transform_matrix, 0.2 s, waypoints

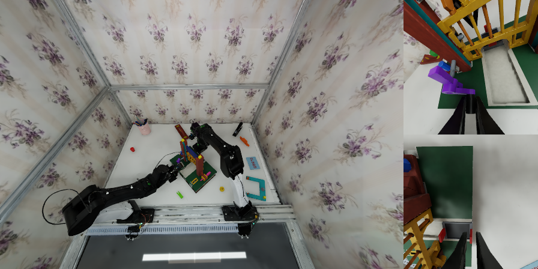R 367 -71 109, 4 7 -100, 66 -75 -3, 12. L 260 83 92, 72 -47 -51, -69 -57 -45, 13. Camera -128 -71 883, 65 -1 -76, -2 -100 0
right matrix: 0.753 0.657 0.035 0.367 0.654 -0.753 0.073 -0.071 0.074 -0.031 -0.997 0.109; gripper: 0.012
left matrix: 0.083 -0.691 0.718 0.260 -0.676 -0.568 -0.470 0.083 0.733 -0.446 -0.514 0.092; gripper: 0.013

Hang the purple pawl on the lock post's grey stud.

right gripper: 0.011
left matrix: 0.082 -0.687 0.722 0.261 -0.675 -0.571 -0.467 0.082 0.734 -0.449 -0.510 0.093; gripper: 0.000
